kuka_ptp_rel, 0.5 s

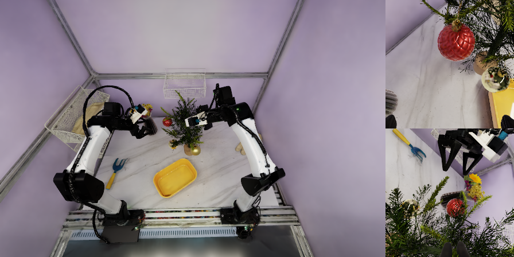R joints 21 97 123 -69 -44 -87, 317 -51 419, 24 84 -49, 67 23 71, 4. L joints -2 92 96 -57 42 38, 382 183 308, 42 -68 -60, -83 -55 4, 91. Camera -130 -55 899, 64 -1 -77, -2 -100 0

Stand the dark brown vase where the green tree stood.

R: PTP_REL {A1 -0.02, A2 -0.05, A3 0.05, A4 0.15, A5 -0.01, A6 0.16}
R: GRIP(0.0)
L: GRIP(92.0)
